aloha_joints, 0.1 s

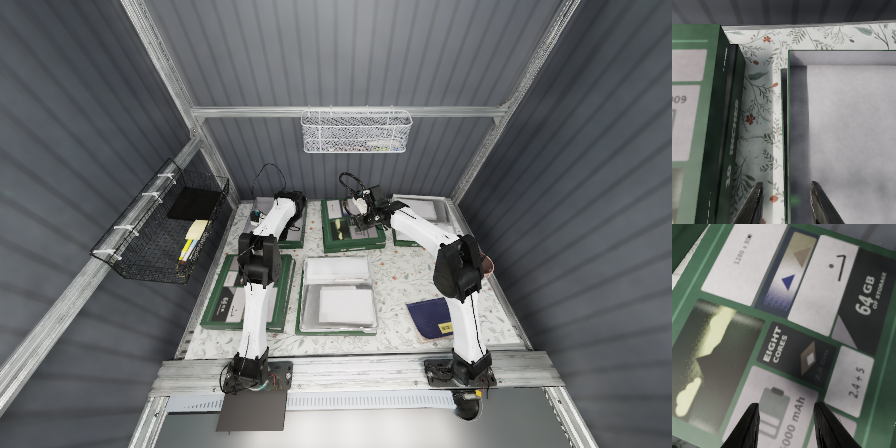R joints 27 128 111 -37 1 -1, 514 -42 119, 51 26 -82, 46 -89 0, 37. L joints -10 139 128 -84 -39 -100, 464 333 98, 2 64 -77, 100 -4 0, 29. Camera -46 68 798, 63 0 -78, -1 -100 -1
[-0.172, 2.433, 2.228, -1.473, -0.689, -1.752, 0.32, 0.472, 2.240, 1.942, -0.641, 0.012, -0.017, 0.40]

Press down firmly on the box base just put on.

[-0.175, 2.447, 2.145, -1.381, -0.688, -1.757, 0.33, 0.473, 2.249, 1.878, -0.567, 0.017, -0.018, 0.40]
